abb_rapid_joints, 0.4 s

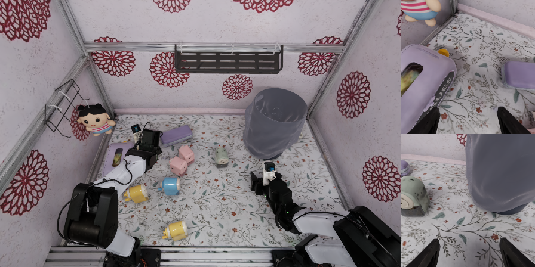R joints 30 75 10 43 21 6, 311 -196 93, 93 12 -34, 14 -99 5, 73. L joints -11 88 56 -16 -29 -30, 404 310 141, 67 37 -64, 50 -87 2, 68. Camera -131 59 879, 65 0 -76, 0 -100 0
T_ROB_R: MoveAbsJ [29.8,75.5,9.9,43.4,21.4,5.8], vmax, fine, tool0;
T_ROB_R: g_MoveTo 72.8;
T_ROB_L: MoveAbsJ [-11.2,88.0,55.7,-16.3,-29.3,-30.3], vmax, fine, tool0;
T_ROB_L: g_MoveTo 67.6;

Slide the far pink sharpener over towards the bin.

T_ROB_R: MoveAbsJ [41.8,79.2,10.4,46.7,26.9,9.5], vmax, fine, tool0;
T_ROB_R: g_MoveTo 72.6;
T_ROB_L: MoveAbsJ [-14.7,96.1,71.1,-35.9,-25.2,-40.1], vmax, fine, tool0;
T_ROB_L: g_MoveTo 67.2;
